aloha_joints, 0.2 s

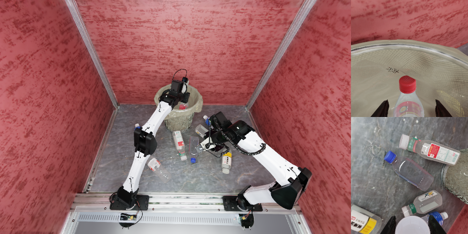R joints 36 81 83 -69 -6 -87, 245 -105 229, 25 31 -92, 78 49 38, 33. L joints -26 140 149 -38 1 0, 592 0 266, 76 -41 -50, -46 -89 1, 47. Camera -126 68 903, 63 -1 -77, 1 -100 1
[-0.462, 2.450, 2.599, -0.669, 0.017, -0.004, 0.51, 0.631, 1.415, 1.457, -1.208, -0.106, -1.510, 0.36]

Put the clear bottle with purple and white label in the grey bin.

[-0.467, 2.476, 2.607, -0.679, 0.010, 0.002, 0.66, 0.592, 1.434, 1.578, -1.178, -0.177, -1.424, 0.00]
